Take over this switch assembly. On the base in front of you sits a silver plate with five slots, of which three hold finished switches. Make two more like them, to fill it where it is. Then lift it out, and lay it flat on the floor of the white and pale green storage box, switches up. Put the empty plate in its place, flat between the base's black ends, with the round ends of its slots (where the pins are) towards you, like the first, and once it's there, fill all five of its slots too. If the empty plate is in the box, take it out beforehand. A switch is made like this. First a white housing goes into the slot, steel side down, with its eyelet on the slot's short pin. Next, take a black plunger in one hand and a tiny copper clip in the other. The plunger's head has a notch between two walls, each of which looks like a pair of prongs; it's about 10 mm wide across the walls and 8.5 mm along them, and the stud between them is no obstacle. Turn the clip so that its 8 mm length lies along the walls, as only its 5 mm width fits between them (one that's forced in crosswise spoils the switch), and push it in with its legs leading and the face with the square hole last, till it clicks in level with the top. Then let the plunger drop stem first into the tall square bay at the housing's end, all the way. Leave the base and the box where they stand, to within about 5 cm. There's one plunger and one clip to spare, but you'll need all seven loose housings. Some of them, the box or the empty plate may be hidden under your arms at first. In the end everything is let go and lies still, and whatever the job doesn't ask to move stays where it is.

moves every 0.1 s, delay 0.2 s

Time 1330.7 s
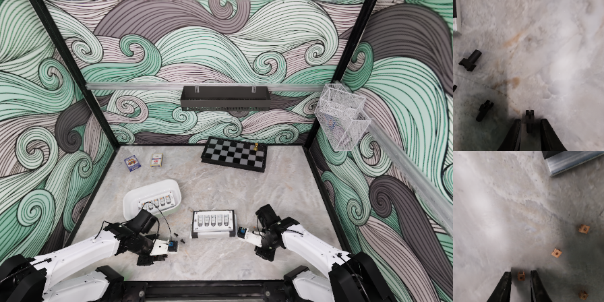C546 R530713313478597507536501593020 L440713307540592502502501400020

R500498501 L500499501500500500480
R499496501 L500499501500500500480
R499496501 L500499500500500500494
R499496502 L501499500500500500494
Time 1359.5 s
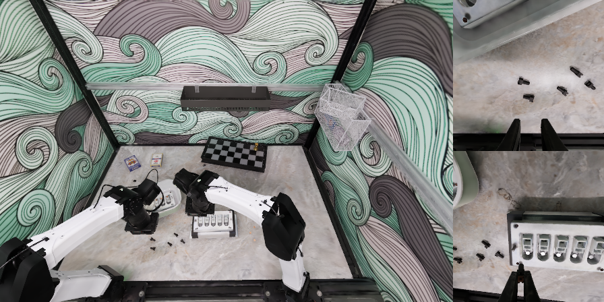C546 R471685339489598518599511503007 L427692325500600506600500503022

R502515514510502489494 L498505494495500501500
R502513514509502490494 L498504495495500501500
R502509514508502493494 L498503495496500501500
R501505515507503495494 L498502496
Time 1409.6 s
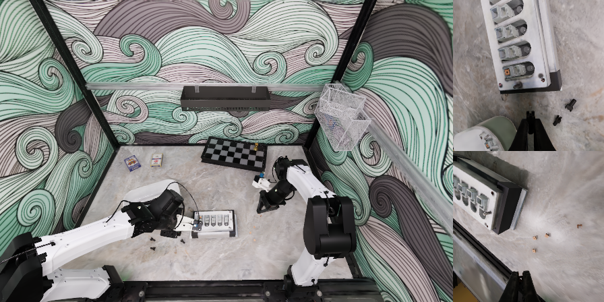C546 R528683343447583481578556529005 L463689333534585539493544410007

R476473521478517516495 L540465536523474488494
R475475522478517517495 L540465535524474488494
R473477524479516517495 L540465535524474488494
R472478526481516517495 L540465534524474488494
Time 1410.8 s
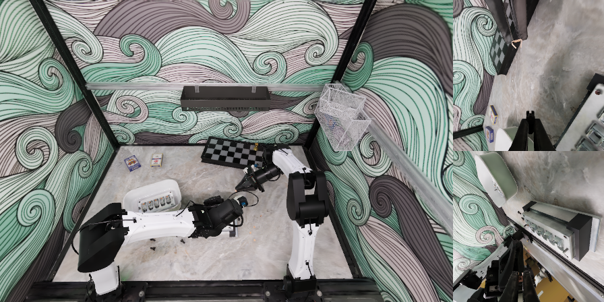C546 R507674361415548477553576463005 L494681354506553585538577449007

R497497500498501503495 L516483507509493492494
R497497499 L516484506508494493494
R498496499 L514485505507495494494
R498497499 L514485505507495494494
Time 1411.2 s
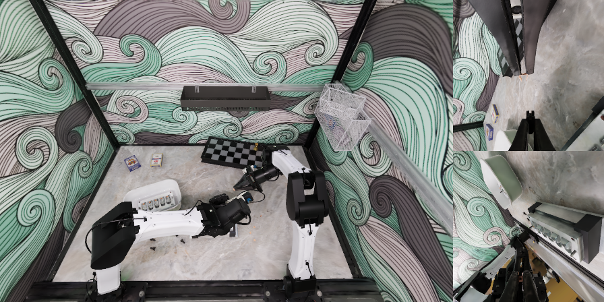C546 R506674362414546478551577461005 L498679356503549587544578455007

R498498499 L514486504507495494494
R499499499 L512486503507496495494
L509486502507496495494
L507486501506497496494
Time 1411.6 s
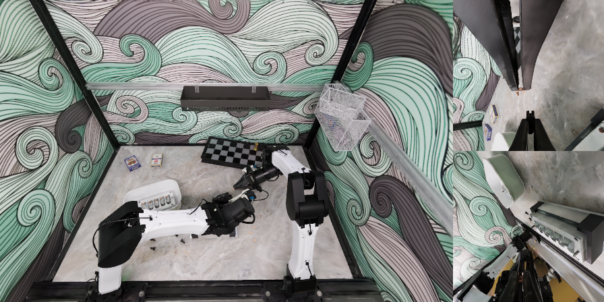C546 R505673362413544478550577460005 L501679357503547588547577457007

L506486502506497496494
L506486502506497496494
L506487502506497496494
L506488501505498496494
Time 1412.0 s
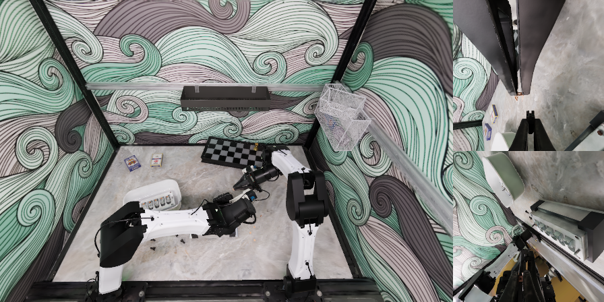C546 R505673362413544477550577459005 L501678358502545589548578459007

L504492501503499497494
L502495502
L501498501
hold
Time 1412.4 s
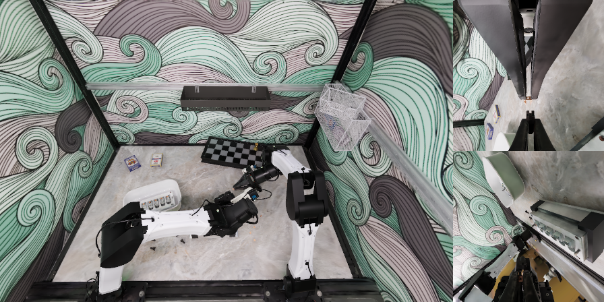C546 R505673362413544477550577460005 L502676358502542591550578462007

hold
hold
hold
R498500499
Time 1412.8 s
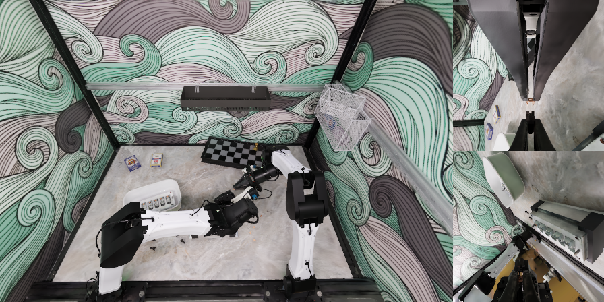C546 R505673362413544477550577460005 L503675358502542591550578463007

R497501499
R496502499
R495502499
R496502498
R497503498
R497502497
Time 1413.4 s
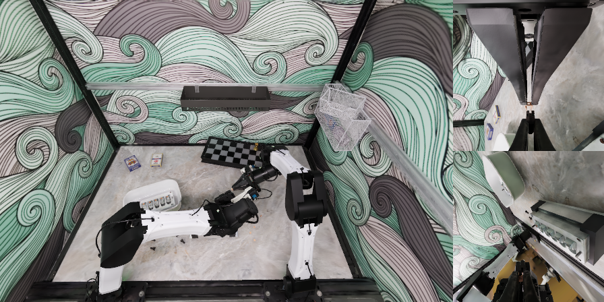C546 R504673362413544477550577461005 L503675358502542591550578463007

R496501497
R496500497
R497500498 L502499500
R498499498 L503498500
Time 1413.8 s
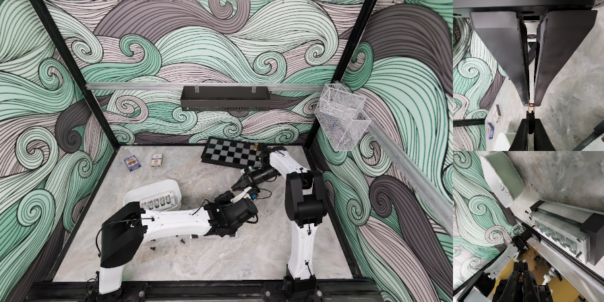C546 R504674361413544477550577459005 L502676358501542591549579463007

L502498500
L502498500
L502498500
L502498500
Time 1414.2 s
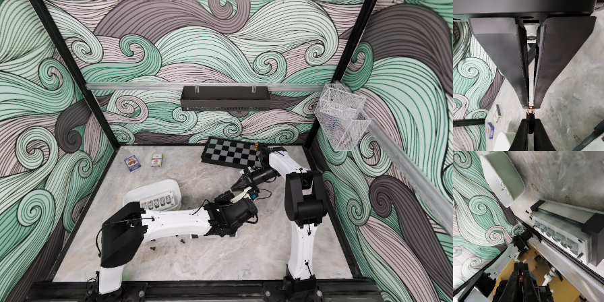C546 R503674361413544477549577459005 L502676358501543590549579463007

L502498500
L502498500
L502499500
L502499500
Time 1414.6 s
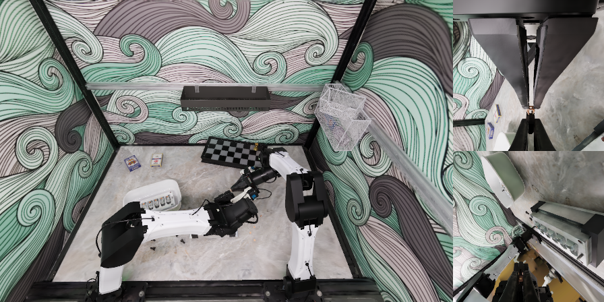C546 R503674361413544478549577460005 L502676358501542591549578463007

L502499500
L502499500
L502499500
hold
R499499500
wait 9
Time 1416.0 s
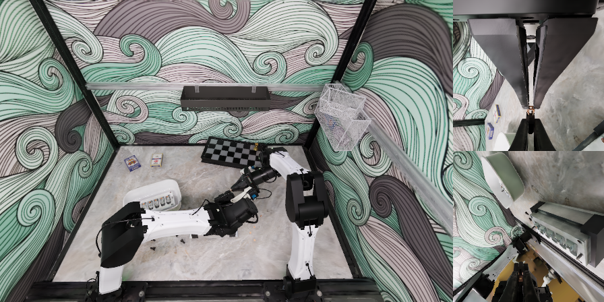C546 R503674361413545478550577460005 L502676358501542591550578463007

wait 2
R497501498
R496502497
R496503497
R496503497
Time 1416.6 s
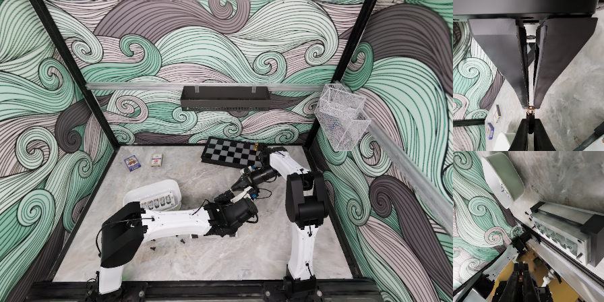C546 R503674361413545478550577460005 L502675358501542591550578463007

R496503496
R496503496
R496503496 L502499500
R496502496 L502498500
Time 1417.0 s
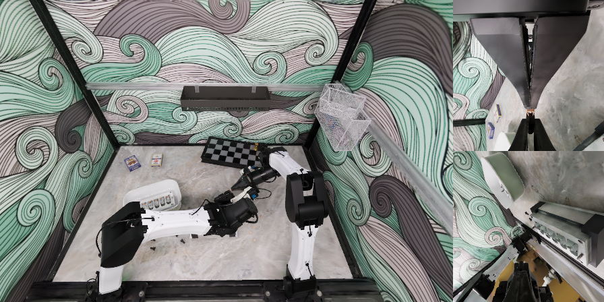C546 R503674361413545478550577460000 L502676358501543590549579463007

R496502497 L502498500
R496502497 L502498500
R495503496 L502497500
R494504494 L502497500
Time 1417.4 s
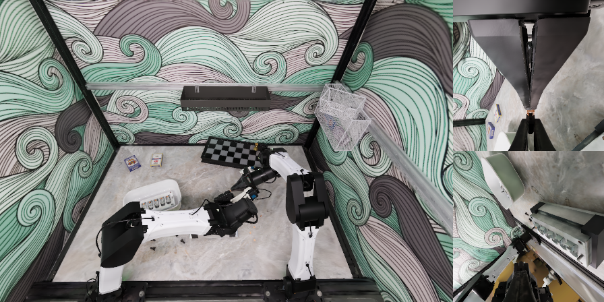C546 R503674361413545479550577460000 L502676358501543590548579462007

R492504493 L503497500
R492505493 L503497501501500497494
R492504493 L504496501502500497494
R493503493 L505495501502500496494
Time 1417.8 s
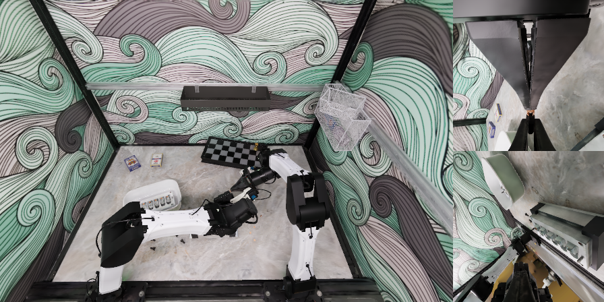C546 R502675361413545480549578461000 L501677358500544590547579462007

R494503493 L505495501502500496494
R494503494 L506495501502500495494
R494503493 L506495501502500495494
R494503493 L506495501502500495494
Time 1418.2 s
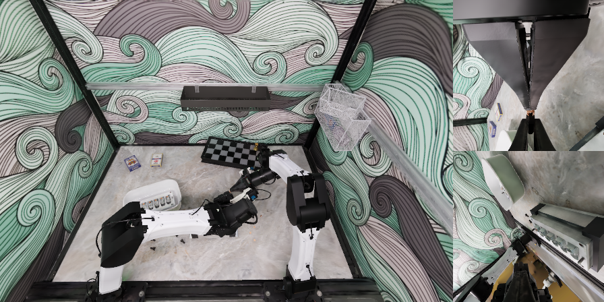C546 R502675361413545480549578461000 L501677358500544590547580462007

R494503493 L506495501502500495494
R494503493 L506495501502500495494
R494502494 L506495501502500495494
R494503494 L506495502502500495494
R494502494 L506495502502500495494
R494503494 L506495501502500495494
R494503493 L506495501502500495494
R495502494498499500514 L506495501502500495494
R495503493498499500508 L506495501502500495494
R495503494498498500505 L506494502502500495494
R496503494 L506494502502499495494
R496503495 L506495501502500495494
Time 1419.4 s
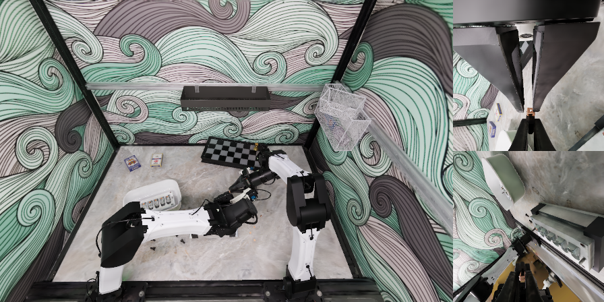C546 R502675360413545480549578461006 L501677358499544590546580462007

R496503495 L506495501502500495494
R496503495 L506495501502500495494
R496503495 L506495501502500495494
R496503494 L506495501502500495494
R496503495 L506495501502500495494
R496503495 L506495501502500495494
R496503495 L506495501502500495494
R496503495 L506495501502500495494
R496503495 L506495501502500495494
R496503495 L506495501502500495494
R496503495 L506495501502500495494
R496503495 L506495501502500495494
R496503495 L506495501502500495494
R496503495497499500500 L506495501502500495494
R496503495497499500500 L505495501502500495494
R496503495 L505495501502500495494
R496503496 L506495501502500495494
R496504496 L506495501502500495494
R496504497 L505495501502500495494
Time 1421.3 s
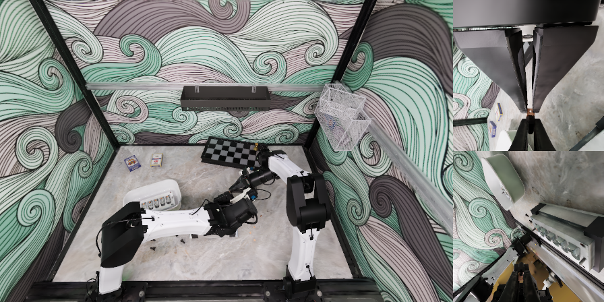C546 R501675360413545480549577460006 L501677358499544590547580462007

R496504497 L506495501502500495494
R495505497 L506495501502500495494
R495504498 L506495501502500495494
R495504497 L506495501502500495494
R496504498 L505495501502500495494
R496504497 L506495501502500495494
R496504498 L506495501502500495494
R496504497 L506495501502500495494
R496504497 L506495501502500495494
R496504497 L506495501502500495494
R496505497 L506495501502500495494
R496504497 L506495501502500495494
R496504497 L506495501502500495494
R496505497 L506495501502500495494
R496505497 L506495501502500495494
R496504497498498500494 L506495501502500495494
R496504497498498500494 L506495501502500495494
R496505497 L506495501502500495494
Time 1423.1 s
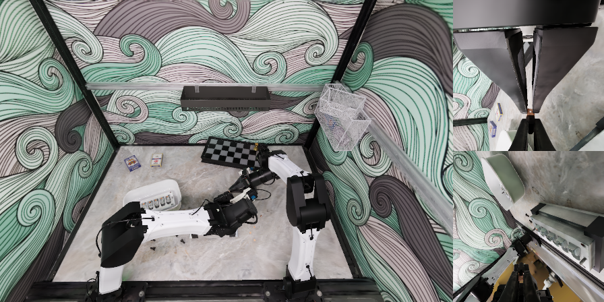C546 R501675360413545480549577460001 L501677358499544590546580461007

R496505497 L506494501502500495494
R496505497 L506494501502500495494
R496505497 L506494501502500495494
R496505497 L506494501502500495494
R496505497 L506494501502500495494
R496505497 L506494501502500495494
R496505497 L506494501502500495494
R496505497 L506495501502500495494
R496505497 L506494501502500495494
R496505497 L506494501502500495494
R496505497 L506494501502500495494
R496505497 L506495501502500495494
R496505497 L506495501502500495494
R496505497 L506494501502500495494
R496505497 L506494501502500495494
R496505497 L506494501502500495494
R496505498497497501500 L506495501502500495494
R496505498496496502500 L506495501502500495494
R496505498495494502500 L506495501502500495494
R496507498495494503500 L505495501502500495494
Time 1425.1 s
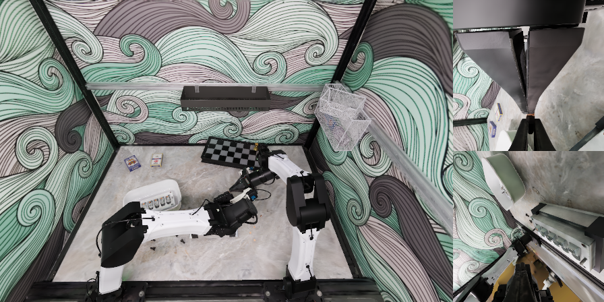C546 R501675360413545479550577461000 L501677358499543590547580462007

R496507498495494504500 L505495501502500495494
R496507498495494504500 L506495501502500495494
R497507498495494504500 L506495500502500495494
R497507498494494504500 L506495500502500495494
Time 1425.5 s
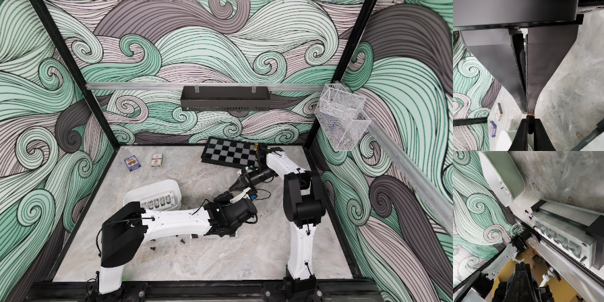C546 R501675360414543473550577461000 L501677358499543590547580462007

R498507498496495503500 L505496500501500496494
R498507498497497502500 L505496500501500496494
R498507498497498502500 L505496500501500496494
R498507498497499501500 L505495500502500496494
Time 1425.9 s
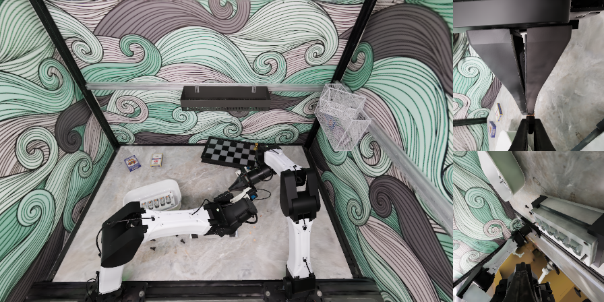C546 R500675360414541469550577462000 L501677358500543590547580462007

R498507498496499501500 L505495500502500496494
R498507498496499501500 L505495500502500496494
R498507498496499501500 L505496500501500496494
R498507498496499501500 L505496500501500496494
R498507498496499501500 L505496500501500496494
R498507498496499501500 L505496500501500496494
R498507498496499501500 L505495500502500496494
R498507498496499501500 L505495500502500496494
R498507498496499501500 L505495500502500496494
R499505497495499501500 L505496500501500496494
R501502496494499501500 L506496500501500496494
R502501497494499501500 L506496500501500496494
